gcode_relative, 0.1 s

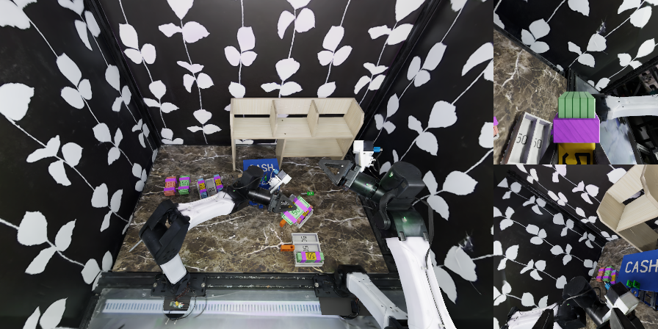R 246 -173 428, 63 78 -3, 43 -38 -82, 49. L 217 -109 230, -22 -95 -21, -71 1 70, 26. Camera -134 55 883, 64 0 -77, 1 -100 1

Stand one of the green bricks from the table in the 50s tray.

T1 G91 G1 X-0.2 Y0.4 Z0.1 A0.0 B0.1 C0.2 S49.4
T2 G91 G1 X-4.8 Y-6.6 Z-8.2 A3.0 B-2.8 C-1.8 S9.2
